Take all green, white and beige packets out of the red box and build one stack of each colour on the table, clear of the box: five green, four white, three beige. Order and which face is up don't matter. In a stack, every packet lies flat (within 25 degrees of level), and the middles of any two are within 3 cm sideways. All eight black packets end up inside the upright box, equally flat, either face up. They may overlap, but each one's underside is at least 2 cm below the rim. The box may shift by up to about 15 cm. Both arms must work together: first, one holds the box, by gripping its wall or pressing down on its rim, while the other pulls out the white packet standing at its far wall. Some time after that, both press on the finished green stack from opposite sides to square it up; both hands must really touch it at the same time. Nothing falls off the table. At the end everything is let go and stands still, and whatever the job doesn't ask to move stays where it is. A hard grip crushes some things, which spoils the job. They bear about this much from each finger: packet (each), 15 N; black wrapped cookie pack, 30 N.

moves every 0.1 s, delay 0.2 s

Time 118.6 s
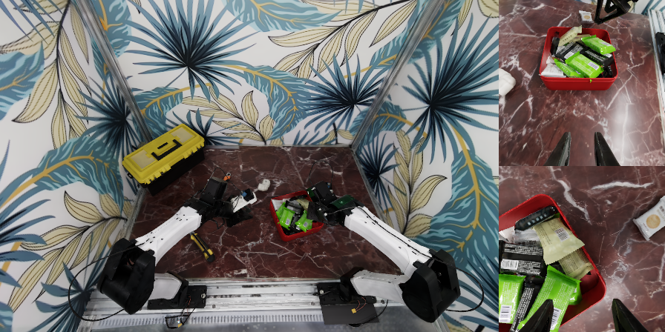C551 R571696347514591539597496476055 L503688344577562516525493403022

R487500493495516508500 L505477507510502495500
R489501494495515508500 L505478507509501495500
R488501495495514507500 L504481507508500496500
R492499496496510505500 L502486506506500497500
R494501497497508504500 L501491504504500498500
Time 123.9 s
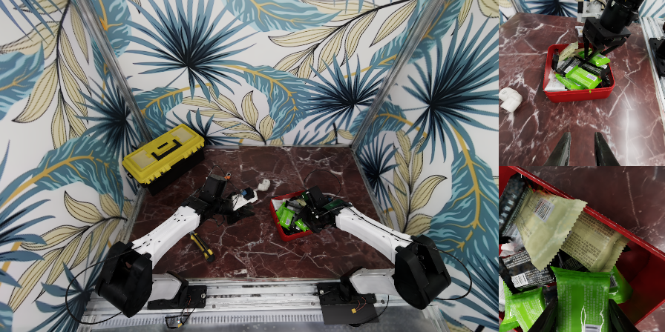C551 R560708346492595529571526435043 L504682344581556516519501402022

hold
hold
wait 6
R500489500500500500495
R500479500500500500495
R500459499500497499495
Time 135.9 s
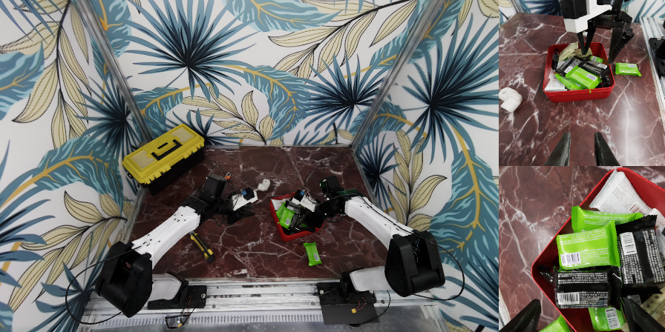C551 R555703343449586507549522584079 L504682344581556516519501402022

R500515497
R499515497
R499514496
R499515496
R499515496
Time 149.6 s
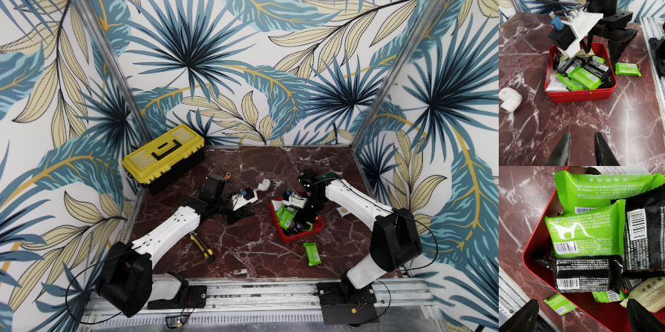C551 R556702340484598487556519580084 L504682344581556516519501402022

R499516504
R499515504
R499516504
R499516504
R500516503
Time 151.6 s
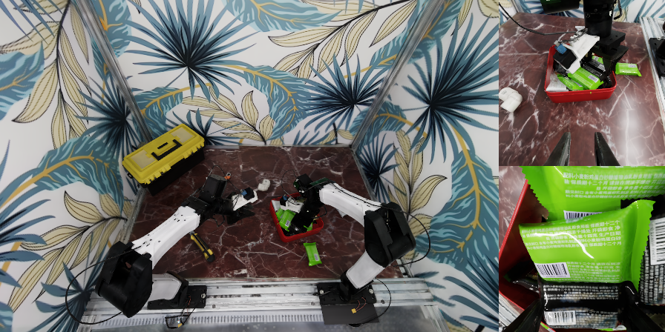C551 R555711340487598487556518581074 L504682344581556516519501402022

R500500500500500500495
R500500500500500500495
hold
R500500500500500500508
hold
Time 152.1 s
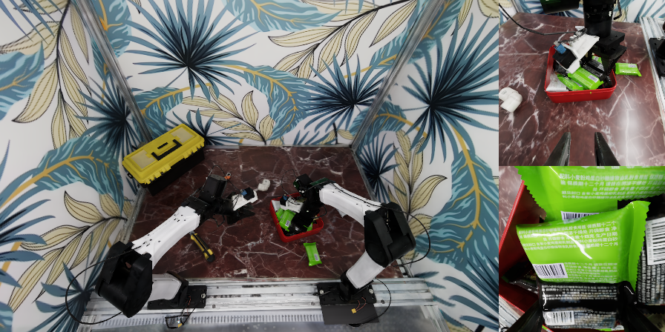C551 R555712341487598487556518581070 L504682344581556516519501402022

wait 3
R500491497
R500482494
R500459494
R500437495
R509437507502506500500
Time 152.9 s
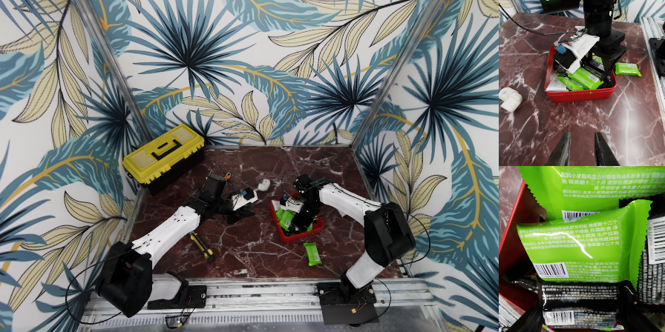C551 R555711340487598487556518581071 L504682344581556516519501402022

R520449512502511499500
R526470508499512497500
R532484514498513497500
R532492520499513497500
R534496528500513498500
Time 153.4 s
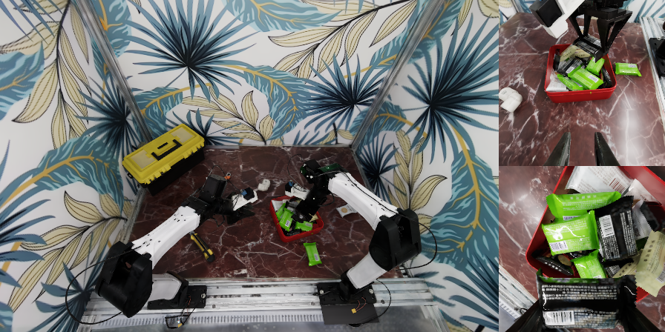C551 R558694346486599492562515577071 L504682344581556516519501402022

R524498520500509498500
R523497521501508498500
R525497525502508499500
R530497532503510499500
R526497524502508499500
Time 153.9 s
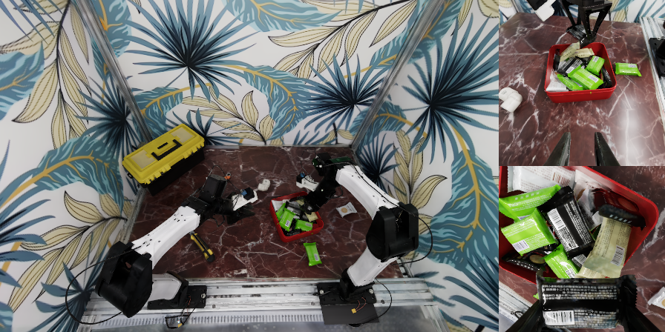C551 R568694355488599494574513566071 L504682344581556516519501402022

R524497525503508498500
R525497528504508499500
R530497535504510499500
R526498527503509499500
R525499527503509498500
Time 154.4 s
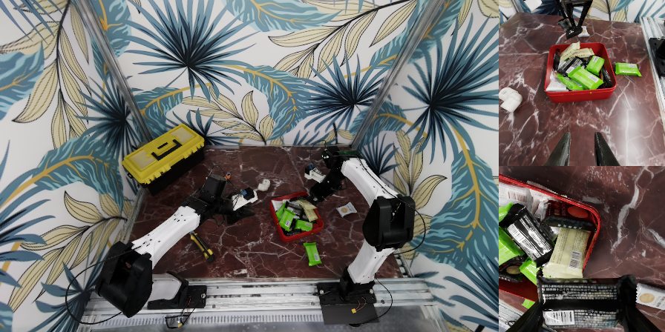C551 R576695364489599496581511558071 L504682344581556516519501402022

R525499527503509498500
R530499534504512498500
R526499525503510499500
R526506523503512498500
R524513524504513498500
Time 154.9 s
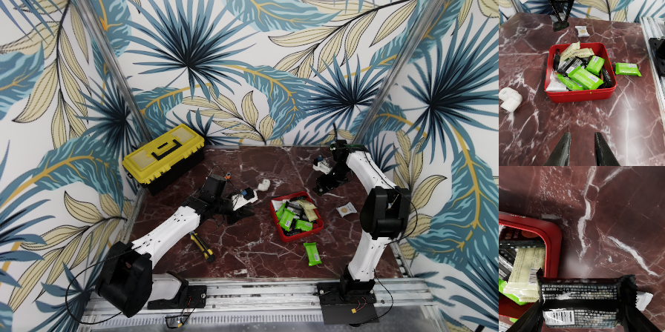C551 R586697377491600500588508547071 L504682344581556516519501402022

R526518530505515498500
R524526527505516497500
R519527522506516497500
R513525517506514498500
R511523513505512498500
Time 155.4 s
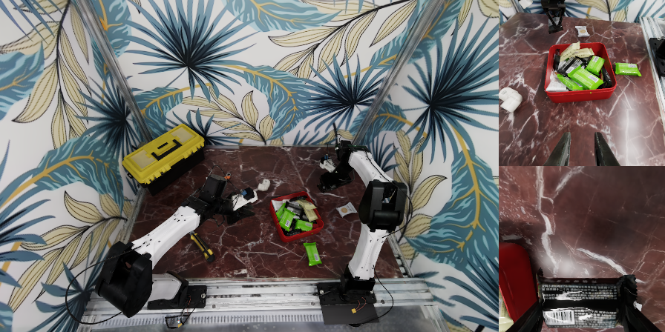C551 R594705384493600503595505532071 L504682344581556516519501402022

R510519513505510498500
R510516510504508499500
R508514507503505499500
R507512506502504499500
R507511505502503499500
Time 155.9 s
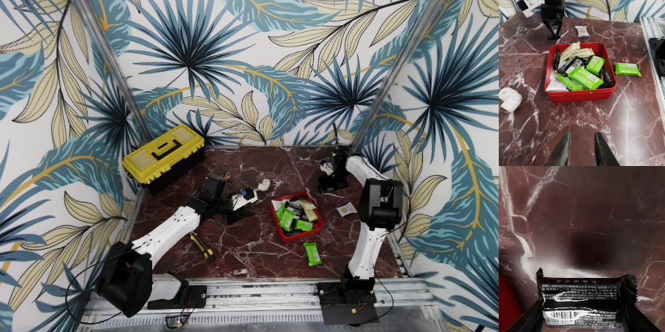C551 R595713386495600507597503522071 L504682344581556516519501402022

R507510504501503499500
R506510503
R506510503
R506508502
R506505501
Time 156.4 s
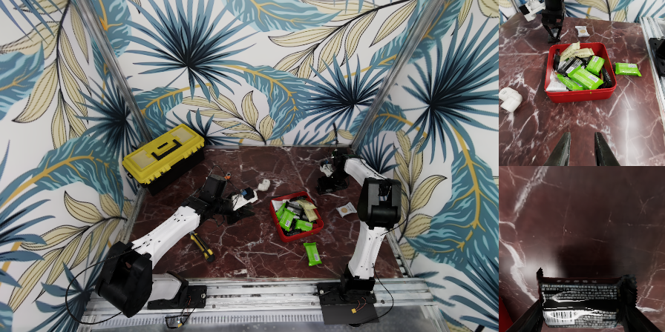C551 R595717387496600508598503520071 L504682344581556516519501402022

R506503501
R506502501
R506501501
R506501501
R505501501
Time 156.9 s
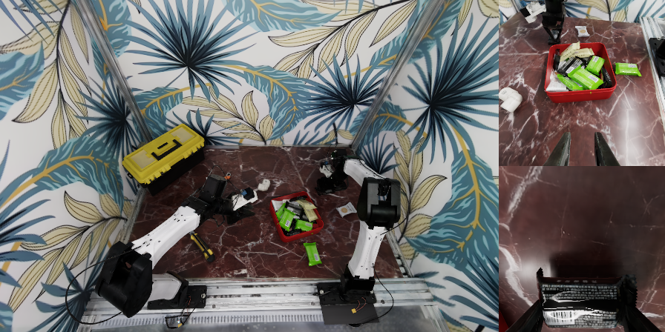C551 R595719388496600508598502520071 L504682344581556516519501402022

R504501501
hold
hold
hold
hold
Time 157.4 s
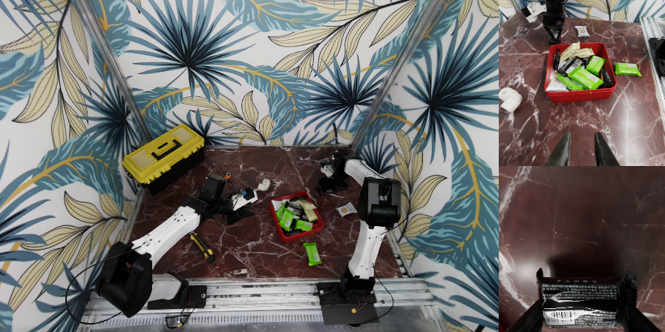C551 R597719388496600509598502519071 L504682344581556516519501402022

hold
R500502501505500501500
R500505501509500501500
R500507500512500501500
R501499505515499500500
R500499505511499500500
R500499506507499500500
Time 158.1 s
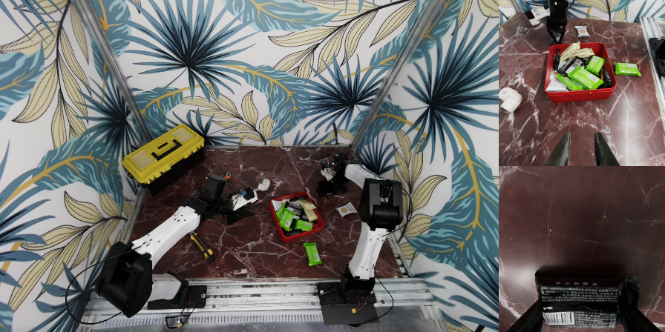C551 R597723387496599514598502518071 L504682344581556516519501402022

R500499504504499500514
R500499504504499500513
R500499503503499500507
hold
hold
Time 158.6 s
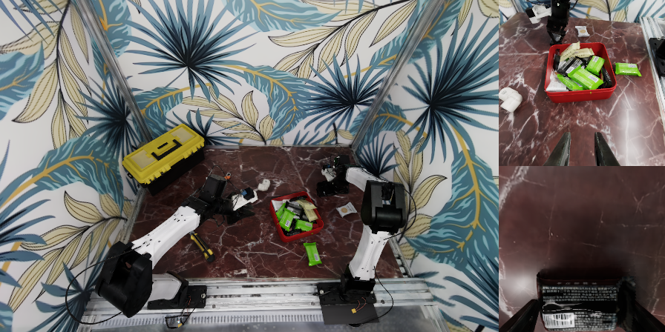C551 R597723388496598520598501518083 L504682344581556516519501402022

hold
R500484500
R501469499501501500500
R496447496501507502500
R491426495502513503500
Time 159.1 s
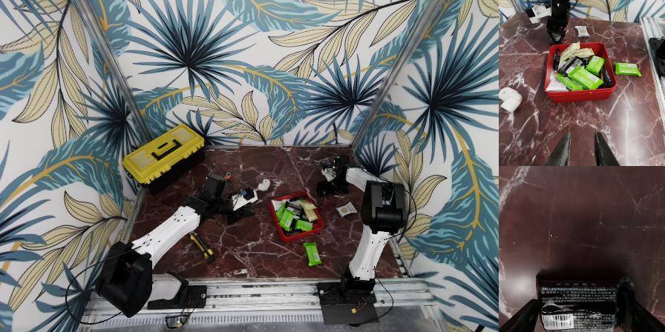C551 R597723388496598521598500518083 L504682344581556516519501402022

R476422485503518503500
R463431472502521504500
R454457462498519504495
R455478459496517504495
R462492461495516503495
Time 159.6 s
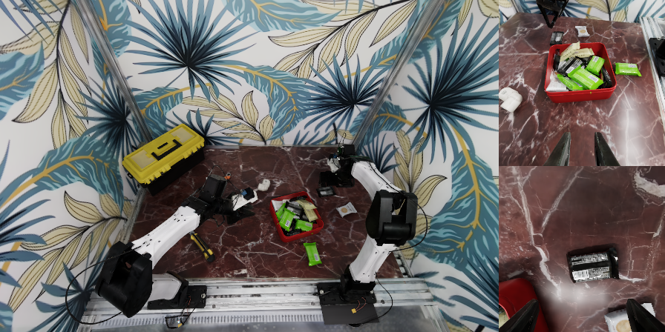C551 R593703386497596526600502504083 L504682344581556516519501402022

R477495472496513501495
R476491476499513501495
R473489476501513501495
R466489471501513501495
R474489479502510501495
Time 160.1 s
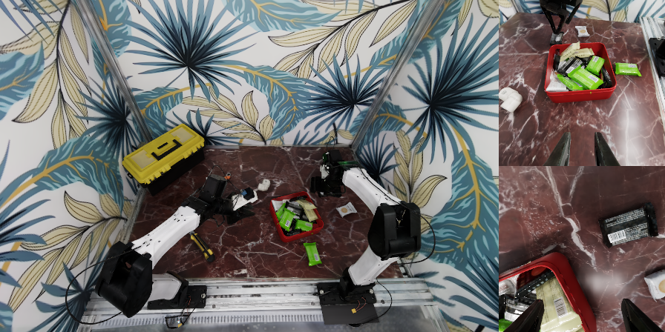C551 R577699373496598522599506488073 L504682344581556516519501402022

R476489480502512501495
R475491477502513501495
R468491472502513501495
R475490478502510501495
R477490479502512501495
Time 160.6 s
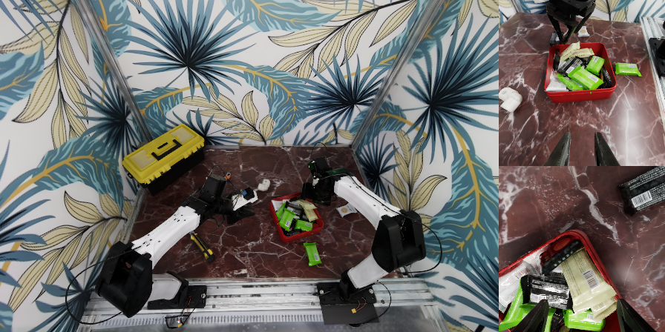C551 R565698363497598522597508477063 L504682344581556516519501402022

R477492477501513500495
R474493474501513500495
R478492477501511500495
R486495481501512500500
R490497484501512499500
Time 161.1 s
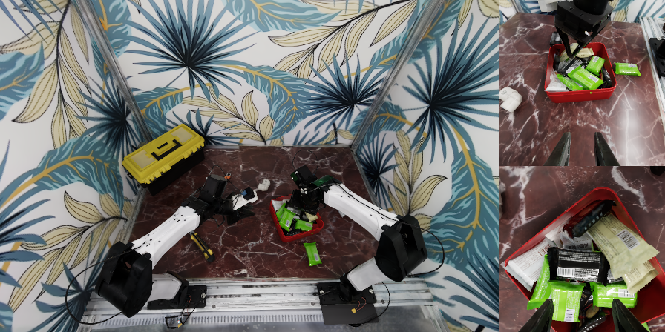C551 R552698355497597523594510469054 L504682344581556516519501402022

R491499485502510499500
R492498488502508499500
R495498491502507499500
R495496493502506500500
R496497494502505499500
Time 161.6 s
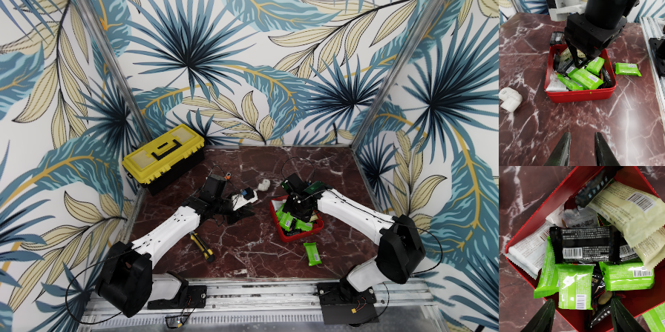C551 R546699349499598522591511459052 L504682344581556516519501402022

R495498493502504499500
R494498494502504499500
R495498495502504499500
R498497497502503499500
R500497499502502498500
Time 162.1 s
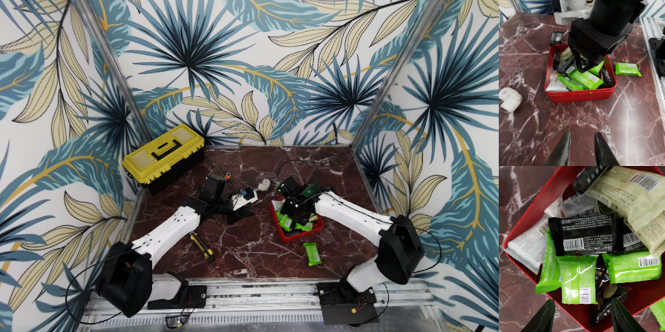C551 R544700347499597522588511454052 L504682344581556516519501402022

R501497499
R501497499
R501497498
R501497499
R501498499
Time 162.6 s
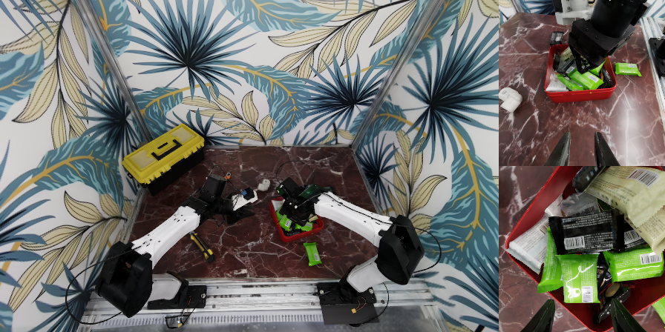C551 R543700347499597523587512453052 L504682344581556516519501402022

R501498500
R500498499
R500498499
R500498499
hold
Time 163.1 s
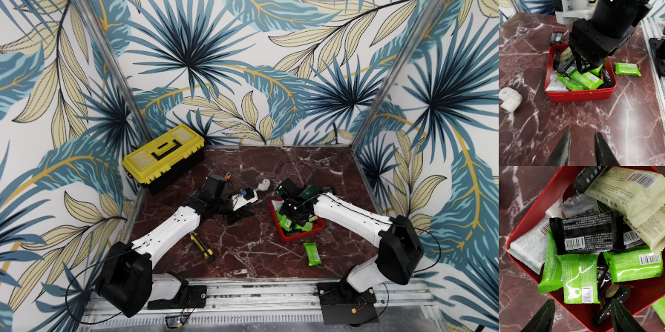C551 R543700347501597524587511453052 L504682344581556516519501402022

hold
hold
R499498501
R499498501
R499498501
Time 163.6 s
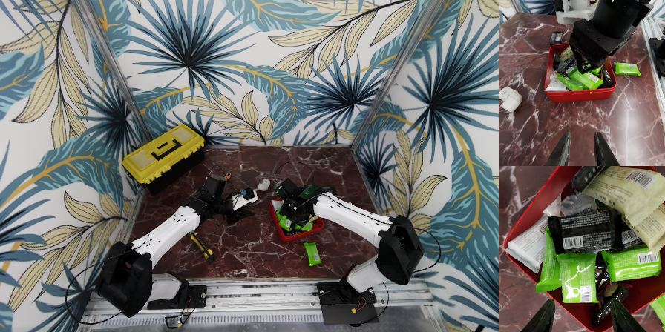C551 R544700346501597524587511453052 L504682344581556516519501402022

R499498501
R499498501
R499498501
R499498501
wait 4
R500503500500500501500
R499506500500500502500
R499508500
R499511499500499503500
R499514498500499504500
R499513498500499504500
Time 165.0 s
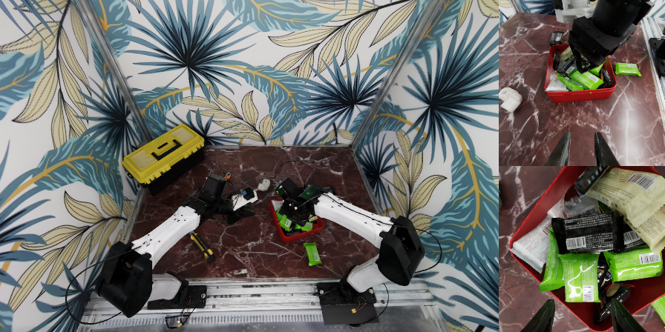C551 R543700347500597525587512453052 L504682344581556516519501402022

R498513499500499504500
R497513500500499504500
R497513500500499504500
R498513500500499503500
R498513500500499504500
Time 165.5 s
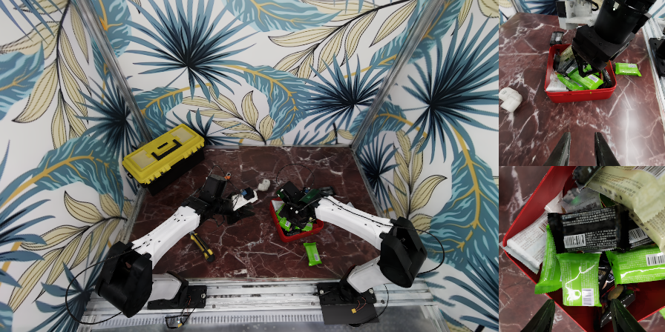C551 R543702346497597526587515453052 L504682344581556516519501402022

R499512500500499503500
R499513500
R498513502
R499513501
R499515501
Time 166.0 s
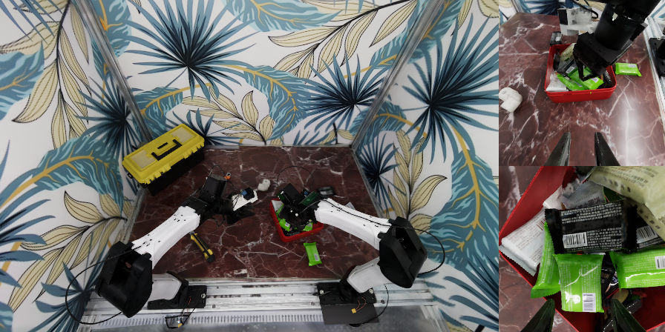C551 R542705346494596526587518454052 L504682344581556516519501402022

R500517500
R500517500
R500519499
R500521499497499500500
R500521498496499499500
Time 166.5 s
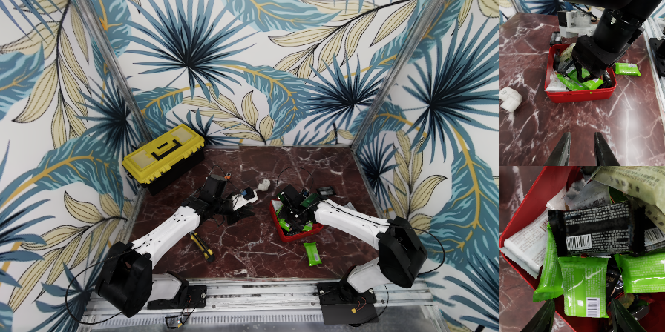C551 R541706347493596528587520454052 L504682344581556516519501402022

R501519498496499499500
R501516499497499499500
R501514499
R502514498497500499495
R502514498497500499495
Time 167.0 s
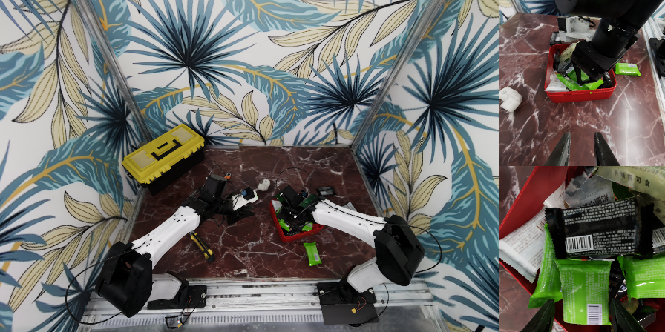C551 R541708347493596528587520455052 L504682344581556516519501402022

R502514498497500499495
R502512498498500500495
R501507499499499500495
R500503499499499500495
R500501499
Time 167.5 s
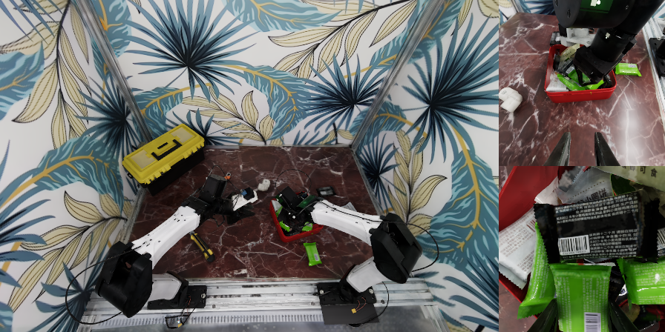C551 R541711347493596526587518454045 L504682344581556516519501402022

hold
hold
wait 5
R500500500500500500505
R500500500500500500505
hold
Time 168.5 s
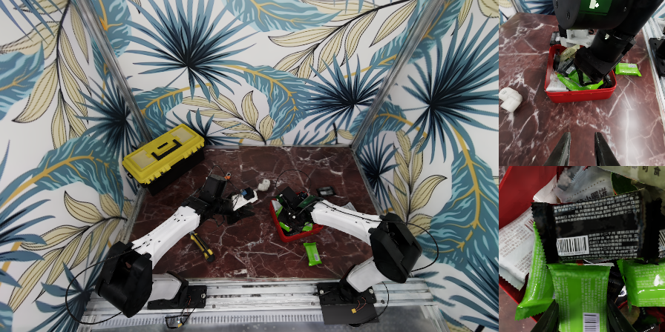C551 R541712346493596526587518455041 L504682344581556516519501402022

hold
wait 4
R501499500501501500495
R501499500501501500495
R501499500501501500495
R501499500500501500495
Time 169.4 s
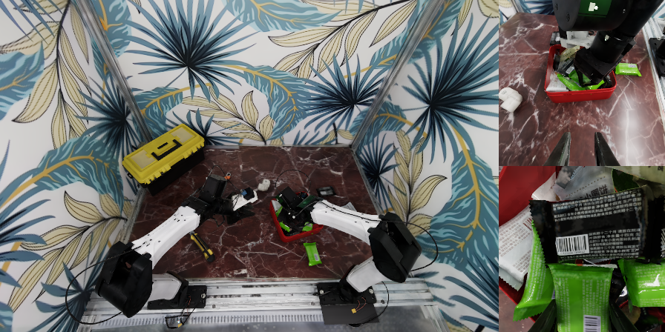C551 R541712346493597525587518455043 L504682344581556516519501402022

hold
hold
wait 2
R500499501501500500508
hold
hold
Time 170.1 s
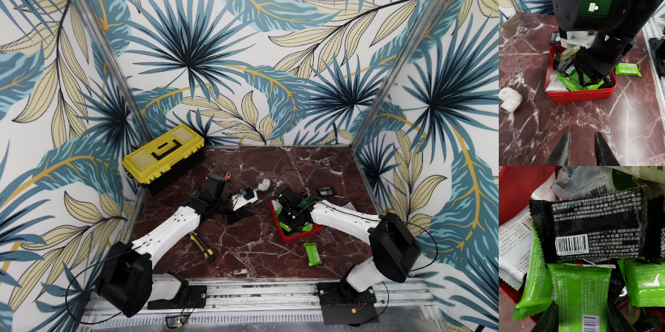C551 R541712346493597525587518455041 L504682344581556516519501402022

hold
R503490499
R505481498
R505459498
R503442499
R509444491500495498500
R519458477498490496500
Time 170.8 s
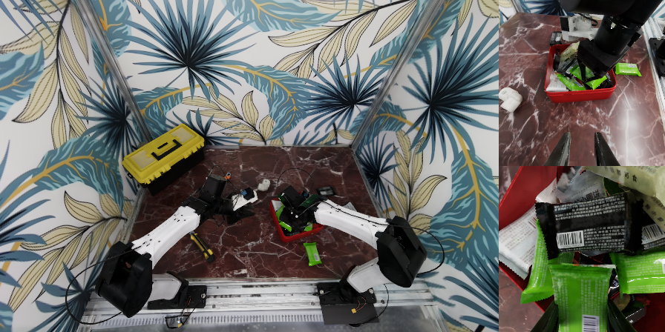C551 R542706346492596526587519455041 L504682344581556516519501402022

R527478466495487493500
R529489462494485492500
R529497460495485493500
R530500457495484493500
R520500469495488495500
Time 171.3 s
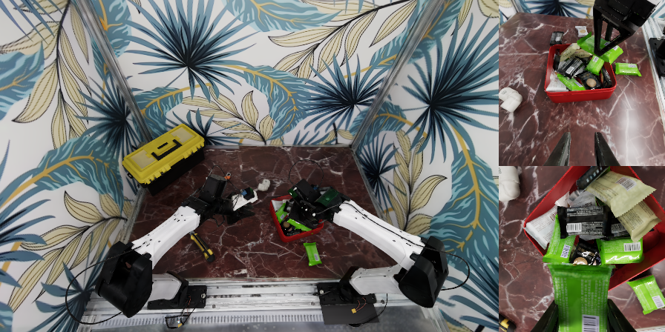C551 R548690339491596528591519464041 L504682344581556516519501402022

R518502470496487496500
R519507468495485495500
R523509462495482495500
R522515463496480495500
R519524467495479495500
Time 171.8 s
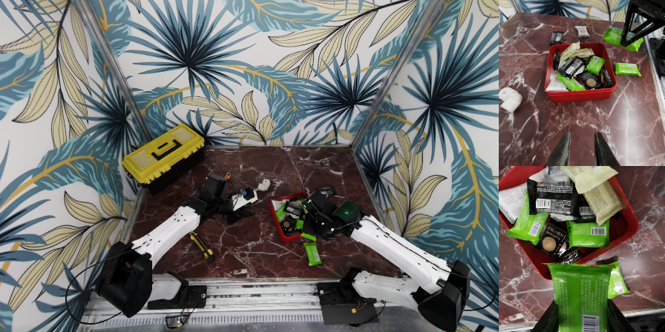C551 R559690327494597525596512476041 L504682344581556516519501402022

R514529472495480494500
R506532481495481495500
R500532489496482497500
R496530494497484499500
R493525498499486501500
